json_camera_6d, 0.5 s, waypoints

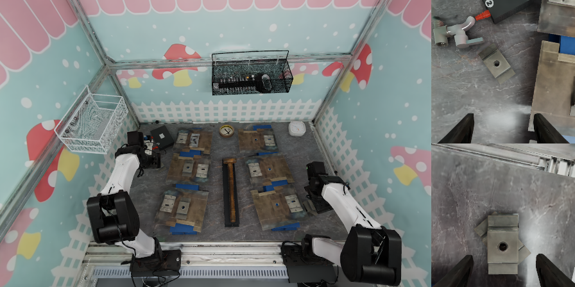R 455 251 831, 44 47 76, 21 78 -60, 69. L -301 94 901, 1 23 97, 100 -5 0, 67. Camera 906, -2 -61 -80
{"right": {"position": [0.455, 0.251, 0.831], "rotation": [0.873, -0.421, -0.246, 0.206, 0.775, -0.597], "gripper": 0.069}, "left": {"position": [-0.301, 0.094, 0.901], "rotation": [-0.046, -0.972, 0.231, 0.999, -0.047, -0.001], "gripper": 0.067}}

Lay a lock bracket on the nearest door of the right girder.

{"right": {"position": [0.457, 0.276, 0.864], "rotation": [0.876, -0.419, -0.239, 0.202, 0.769, -0.606], "gripper": 0.069}, "left": {"position": [-0.301, 0.094, 0.901], "rotation": [-0.048, -0.972, 0.232, 0.999, -0.049, 0.001], "gripper": 0.067}}
